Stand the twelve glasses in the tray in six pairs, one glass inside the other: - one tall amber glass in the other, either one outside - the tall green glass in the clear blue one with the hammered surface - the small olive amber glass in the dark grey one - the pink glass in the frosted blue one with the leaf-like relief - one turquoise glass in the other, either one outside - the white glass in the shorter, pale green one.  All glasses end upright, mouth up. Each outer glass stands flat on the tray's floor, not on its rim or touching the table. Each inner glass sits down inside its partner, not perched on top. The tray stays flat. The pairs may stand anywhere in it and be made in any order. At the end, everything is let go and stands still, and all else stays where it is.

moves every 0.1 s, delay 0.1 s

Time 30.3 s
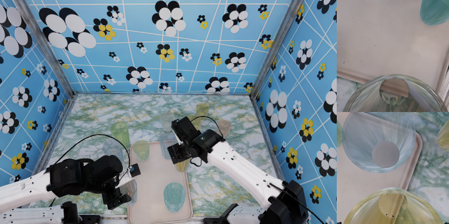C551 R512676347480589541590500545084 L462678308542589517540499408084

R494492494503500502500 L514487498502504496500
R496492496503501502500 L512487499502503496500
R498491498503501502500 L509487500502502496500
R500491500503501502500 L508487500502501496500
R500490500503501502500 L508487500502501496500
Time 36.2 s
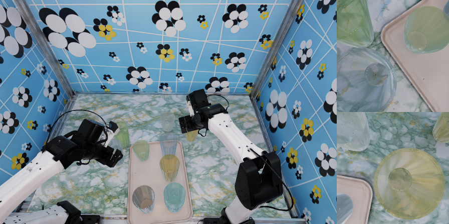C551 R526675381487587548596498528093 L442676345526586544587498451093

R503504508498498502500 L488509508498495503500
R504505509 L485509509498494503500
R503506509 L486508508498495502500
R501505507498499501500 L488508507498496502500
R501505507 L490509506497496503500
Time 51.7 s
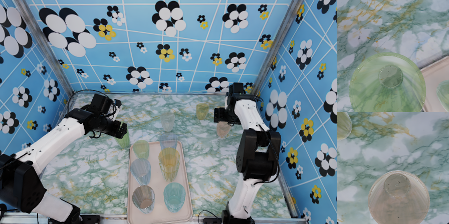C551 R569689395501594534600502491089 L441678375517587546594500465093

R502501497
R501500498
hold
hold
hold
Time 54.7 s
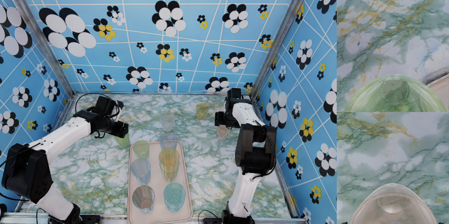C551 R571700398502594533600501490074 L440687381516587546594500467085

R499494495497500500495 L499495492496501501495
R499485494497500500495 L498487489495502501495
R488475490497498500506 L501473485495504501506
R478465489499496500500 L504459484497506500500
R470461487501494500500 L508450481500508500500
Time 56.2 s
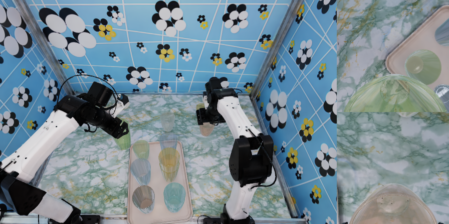C551 R543679386495596528599501515074 L451657362528589535580499440084

R468456477502490500500 L515468469502511498500
R468456477502491501500 L515471469502510498500
R468455479503491501500 L516473469503509497500
R469459480504492501500 L516477469503508497500
R472466481503493501500 L514479472503507497500
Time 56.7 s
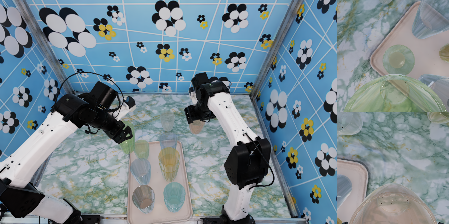C551 R529667381491595528596501528074 L458651353533589531571499429084

R477474482502495501500 L511480476503505497500
R486479487502497501500 L505482484503502497500
R489483489 L500483490503500497500
R489485490502499500500 L497483493503499497500
R487485490502498501500 L497483494503498497500
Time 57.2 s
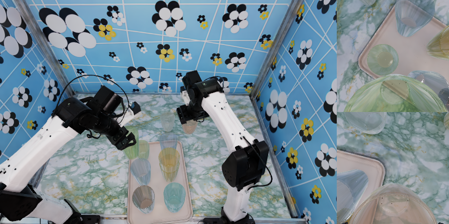C551 R521662378489595528594501535074 L462650348535589528565499424084

R487485491502498501500 L497483494503498497500
R489487492 L497483494503498497500
R490487492502499501500 L498485495503499497500
R490489492 L499491497
R490489493502499501500 L499498499
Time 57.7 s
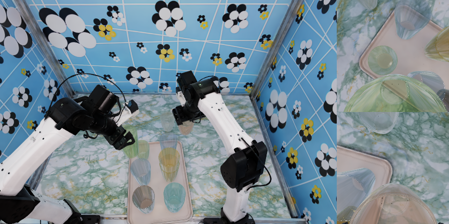C551 R517661376487595528593501538074 L461646346537587531566499425084

R493488494 L500502501
R496489495 L501503501
R497489496 L501502501
R498489497 L501502501
R498489497 L501502502
R498489496 L501502502
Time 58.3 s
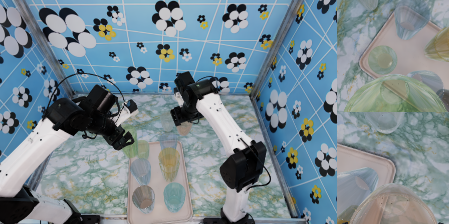C551 R516661375487595528592501539074 L461645346537587531566499425084

R498490497 L501502502
R499493497 L501502501
R500494498 L501502501
R501495498
R501496499
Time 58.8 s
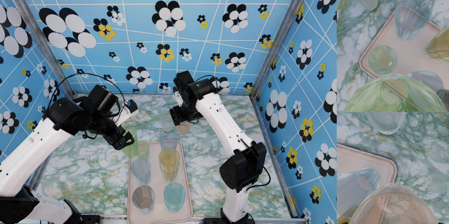C551 R515659374487595529592501538074 L461645346537587531566499425084

R501496499
R500496499
R500497500
hold
hold
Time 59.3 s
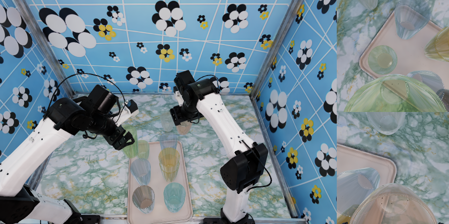C551 R515658374487595530592501538074 L461646346537588531566499425084

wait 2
R489498494499498499500 L507497491500501501500
R478495488 L515495481500502501500
R465495487500497500500 L524493474501503499500
R460502490500497501500 L526492473502502497500
R463516495500498500500 L522500477502502497500
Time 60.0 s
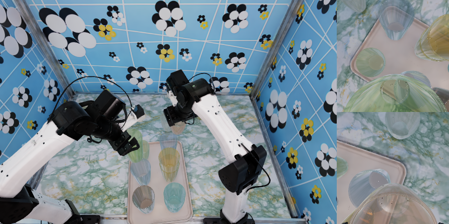C551 R507653370483593533590501543074 L468645339539588529561499421084

R466527499500498500500 L520507482503502496500
R478539504 L510521490503500497500
R488547506 L503529497503498497500
R496548507 L499531502503497496500
R498541507502502501500 L498534503502497497500
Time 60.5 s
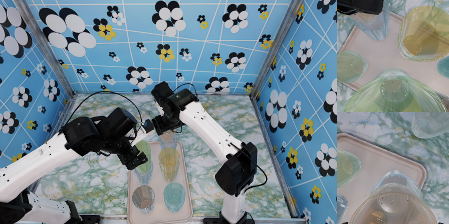C551 R497665367484594529588501547074 L474655332540588527557499418084

R499533506503502502500 L500531503502498497500
R499531505503501502500 L500526503502498497500
R500527503501501501500 L499517502502498497500
R502523502500501500500 L498512501502498497500
R501513503 L499503501502498497500
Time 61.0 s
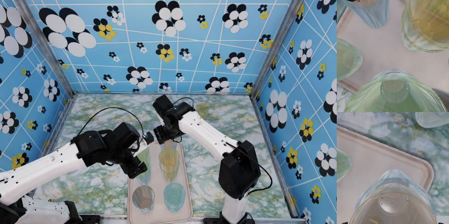C551 R498679366485595528589500546074 L472670331537589526558499419084

R501509502 L499498501502499497500
R501506501 L499495501502499497500
R501506500 L498495501502499497500
R504508497499501499514 L495497498500499499514
R506507494497501498514 L492499496499499501509
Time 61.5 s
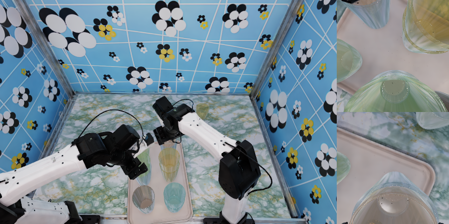C551 R498680366485595529589501546076 L473672332538588527558499419086

R509495507500501499509 L499486506500500499506
R512483519503500501500 L506475517501501497500
R520481529504502502500 L510473530502501496500
R524486533504503502500 L510481538502501497500
R526495531503503501500 L508494538501501499500
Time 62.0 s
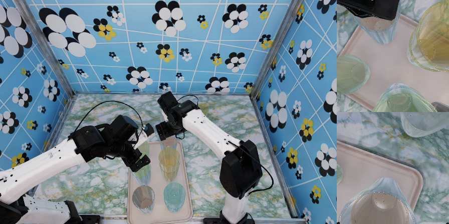C551 R503676372484593533591500542086 L475663339542585532560500420093

R516500521 L507499525
R513501523502500501500 L509497526501502498500
R514502527503501502500 L511495531502502496500
R519503534504503503500 L513495542503501495500
R514505528502502502500 L511497531502501496500
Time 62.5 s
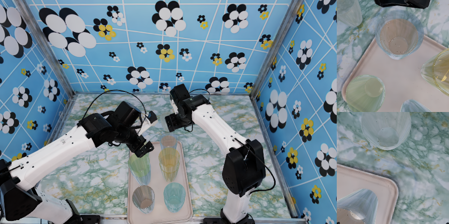C551 R512674381486591539593499537086 L477663352543584534562500422093

R513507529503502502500 L512501530503501496500
R513507531504502503500 L513504532504501495500
R518508536505504503500 L514506542505500494500
R523511539506506503500 L513512545505500494500
R522513540506505503500 L514513544505500493500
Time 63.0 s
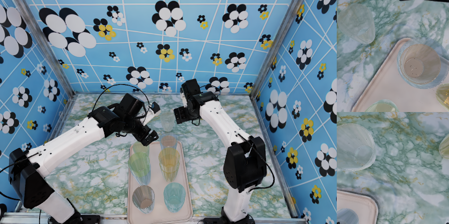C551 R521674392487588546596499529086 L481666365545581538564500423093

R520516539506505503500 L514515541505500493500
R521520538506504502500 L514517539505500493500
R521525536505504502500 L513519539504500494500
R521529533504504502500 L512521539504500495500
R521533531503503501500 L512522540503500496500
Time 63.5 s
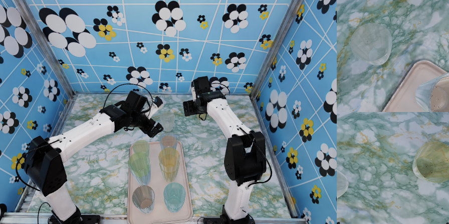C551 R532677405490583555598499519086 L485674380548576544567500426093

R521534530502503501500 L513519541504500495500
R519533528502502501500 L515515538504501495500
R517530525501502501500 L513512533504501496500
R513527522501501501500 L512511527503501496500
R507522515 L508506518502501497500
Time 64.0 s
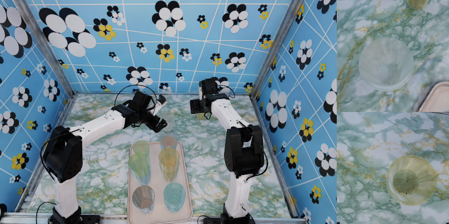C551 R541685414494581559599499512086 L489684393549574547569500428093

R506519514 L507507514501501498500
R505516513500499501500 L507507513
R506517513 L507508513
R506517513499500501500 L506511511
R505514513 L505510509500501498500
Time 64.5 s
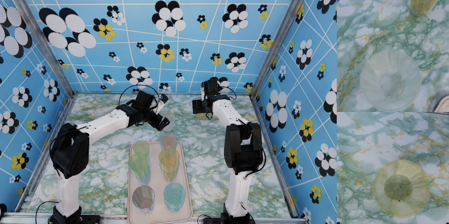C551 R544688417495580559599499510086 L491687398550572548569500428093

R504512514 L505509509
R505511513501499501500 L506508509
R505512513 L506510508
R503512510 L504508507
R501512509 L503505505
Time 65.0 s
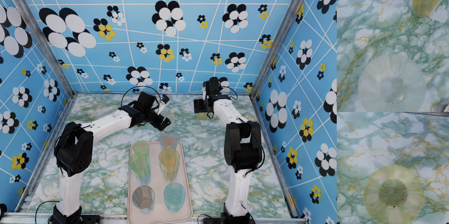C551 R546690420495580560600499509087 L492689400550571548569500428093

R499511508 L503502504
R499510507 L503501504
R499510507 L502502504
R499510507 L502502504
R500509505 L501503503
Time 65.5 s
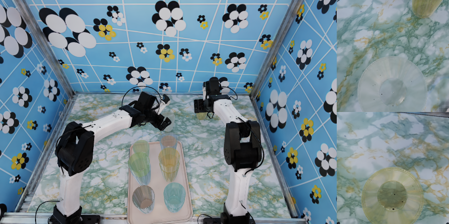C551 R546691421495580560600500509087 L493689400551571548569500427093

R501505503 L500503502
L499502501
R500497502
R499498501
hold
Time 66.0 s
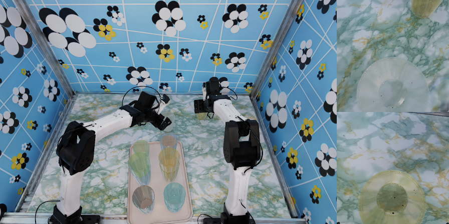C551 R546692422493580560599500511087 L493690401552571547568499427093

hold
R500502499
R500502499
R500502499
hold
R500502499
R499509506500501500500 L505507506
R497517513 L510513512
R497521516 L513517514
R497520516 L512519511
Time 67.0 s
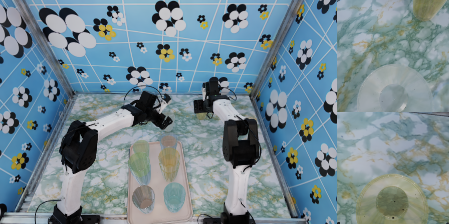C551 R546696424494580559599500511087 L495692403552571548568499427093

R498511513 L510513507
R498503511 L509507505
R499497509 L507501503502500500495
R499496506 L505500501502500500495
R499496504 L503499500501499500495
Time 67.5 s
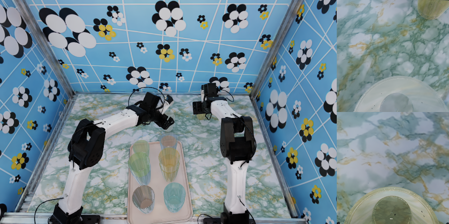C551 R546702427494581559599500511087 L497697407552571547568499427089

R499497503
R499498502501501500495 L502500499500499500492
R499498502501501500495 L502501499501499501492
R499498502500501500492 L502500499501499500492
R500498502500501500492 L501500499500499500492
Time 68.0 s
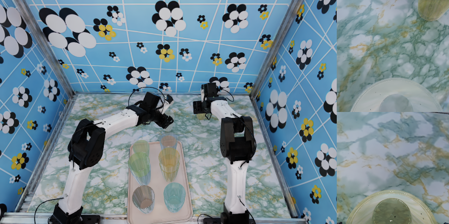C551 R546701428494580560599500510081 L497697407552571548568499427078

R500501499499501500492 L500503497499500501492
R501505494497500500492 L498505496498500502495
R500496494497500500492 L500496495498501501495
R500487495498500500495 L501486493498503501506
R494479486498497499495 L497476484498507501500
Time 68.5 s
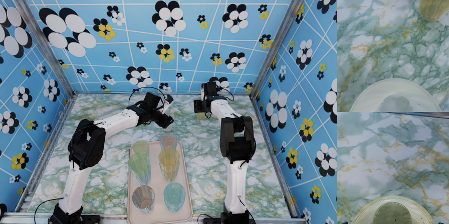C551 R546700428493580560600501510074 L497697407551571548569500428077

R489471478499495500506 L494466476499511500500
R484466468500493500500 L489460468499515500500
R481458462501491500500 L486452463500517499500
R479456461502490500500 L485452461500519498500
R479460461501489500500 L482459461499520499500
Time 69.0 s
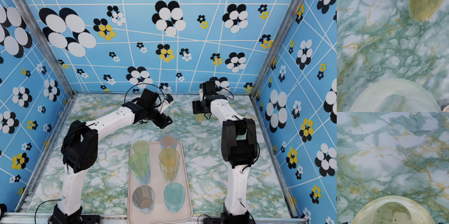C551 R542693421491581558599501514074 L496688399555572541560499420077

R480467459500488500500 L479467460498522500500
R480472458499488500500 L478470459497523500500
R480472457499488500500 L479470458498523499500
R480471457499487500500 L480467460498522499500
R479470457499487500500 L481468460499522498500
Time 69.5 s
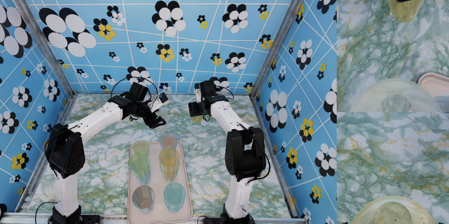C551 R535682409485581557597500525074 L490677390563573528541499409077

R480471456499486500500 L481469461499521498500
R480473455498486500500 L480470462500520497500
R481474454498486500500 L480471462501519496500
R481474453498485500500 L479474460502518495500
R480474452498484500500 L477480458501518496500
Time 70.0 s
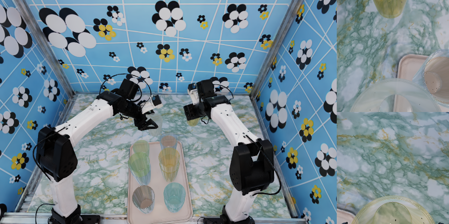C551 R527672396477580555592500539074 L483670381567573515523499403077

R482476454498485500500 L477488457499517497500
R481476453498484500500 L477493460498515497500
R481476453498484500500 L477496460498513497500
R482475454498484501500 L478495462498511496500
R482472455499484501500 L481495464498508496500
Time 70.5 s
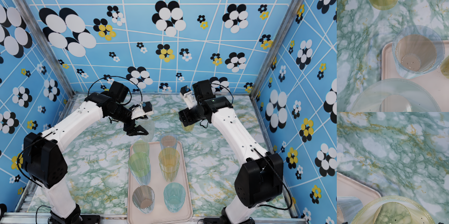C551 R519663383469581549585500553074 L475670371568573506508500400077

R481468455500484501500 L484496467498506496500
R481467457500484501500 L486499469497505496500
R481468455500484502500 L490496476497504496500
R482470454500484502500 L494493482498503495500
R483474454500485501500 L497491486498503495500
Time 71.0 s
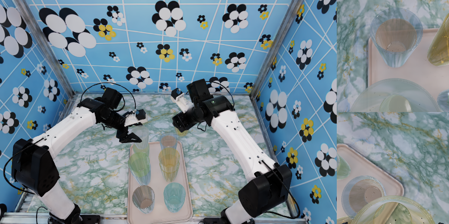C551 R511654370461581543574501567074 L470672364568573503505499400077

R482474452500485501500 L498491486498503495500
R482475452501485501500 L498490487498502496500
R485477454500486502500 L498490487498502496500
R485479453501487502500 L498492488498502496500
R484481452501487502500 L499495491498502497500
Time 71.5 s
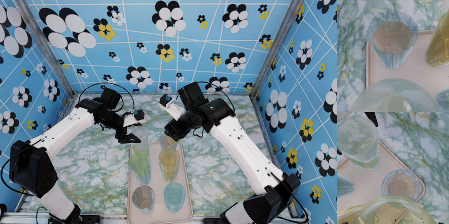C551 R502647356454581536562501579074 L469670362570571502504500400077

R485483453501488502500 L499500494
R486487455501489502500 L500502497
R487490457501491502500 L500502499
R488493459501491501500
R495497470500495500500
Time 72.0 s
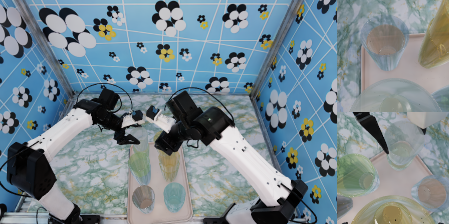C551 R493642340446579528547500588074 L469669360572570500502498400077

R498503476500496499500
R500508478499497499500
R499508477499496499500
R499504479500497501500
R499501484501498502500
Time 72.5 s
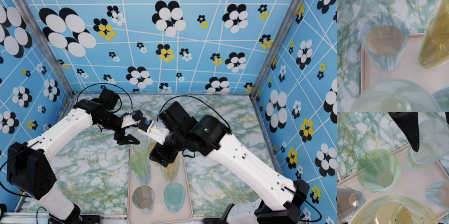C551 R489644331446581523540501592074 L469669360572570500502498400077

R500500487501498502500
R500499489
R500500489501498501500
R500500488
R501500489501498501500
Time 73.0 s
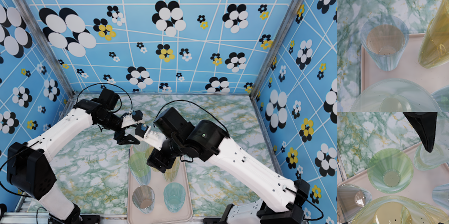C551 R487645327445581521538501593074 L469669360572570500502498400077

R503499492
R504499495
R505498496
R505498496
R505498495
R505498495
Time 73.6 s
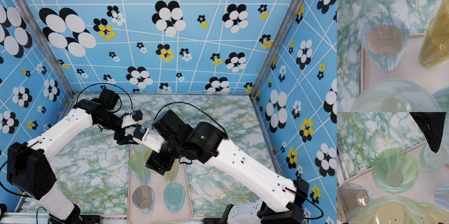C551 R486646325445581521537501593074 L469669360572570500502498400077

R504497496
R501498498
hold
hold
hold
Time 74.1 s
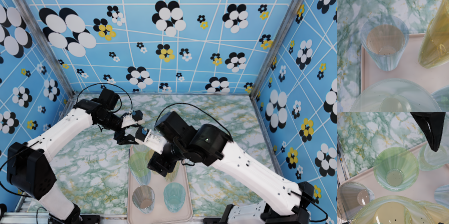C551 R487645324444580522536501593074 L469669360572570500502498400077

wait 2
R491502491501499501500 L501511504503500500500
R482504482501498502500 L503522508505500499500
R477509473501495502500 L502534506503500499500
R476511473501495503500 L501538503
R478514475501495503500 L501535502502500500500
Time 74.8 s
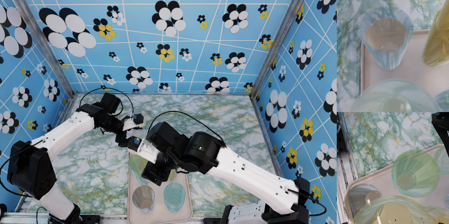C551 R482648317443580518530500595074 L469676361572569501502499400077

R478515477502495504500 L500532501501500500500
R480518480502496505500 L500525501501500500500
R481520482502498505500 L500520499500500501500
R485523489501499505500 L499512499
R487524495501500506500 L499509498
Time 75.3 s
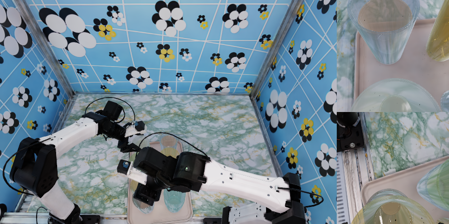C551 R475660305442580512521501598074 L469686361572570501502499400077

R491527501501501505500 L499508497
R493529502502501505500 L499508497
R495527502502501504500 L498509494497500502514
R497526501501501504500 L497510491495500502513
R498518502501501503500 L496498490495500502508
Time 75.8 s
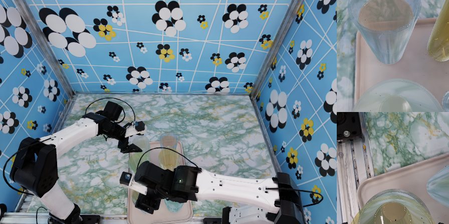C551 R475676304443581512521501598074 L469687361572570501502499400085

R498513501501500503500 L496485490495500502500
R497504502501500503500 L490471490496498502500
R497499502 L485458492498497501500
R498496502 L486464492500497500500
R499496501 L480464490500496500500
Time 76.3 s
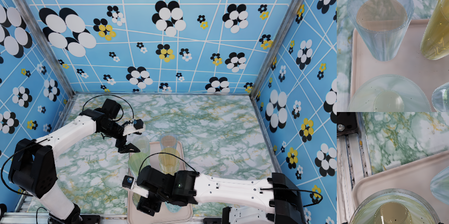C551 R475682304442580512522501598074 L467681359571571499504495400089

R500497501 L477465487500495500500
R503499500500500499514 L472463487500495500500
R505501500500500498514 L471462486501496500500
R509494500499501496510 L473464488502496499500
R514488499499501494500 L474467490503496499500
